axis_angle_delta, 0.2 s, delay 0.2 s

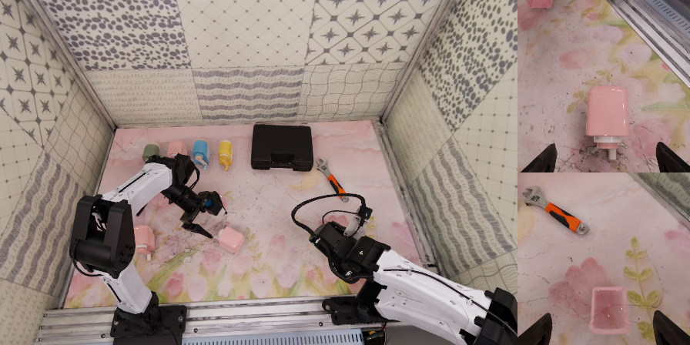R 191 -280 113, 65 -38 -66, -51 -86 0, 83. L 236 116 126, -35 -64 -68, -86 51 -3, 80. Camera -100 9 906, 55 -3 -84, -5 -100 0

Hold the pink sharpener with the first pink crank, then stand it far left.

right position: 0.2 -0.1 0.3; rotation: -0.34 -0.93 -0.16 1.4; gripper: 8.3
left position: -0.6 -0.5 -0.6; rotation: -0.29 0.95 0.14 3.7; gripper: 8.0
